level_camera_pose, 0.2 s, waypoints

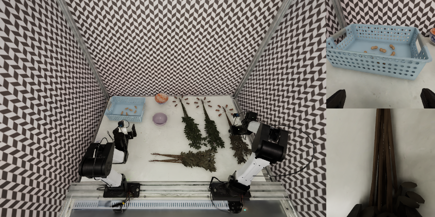R 494 874 485, -3 91 40, 100 0 7, 51. L -270 787 478, -11 24 96, 99 0 12, 95. Camera 888, -2 78 63, 100 2 0
R624719371497591540600500507051 L433697369489524596599500512095

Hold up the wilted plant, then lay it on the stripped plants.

R624711369497593536600500506047
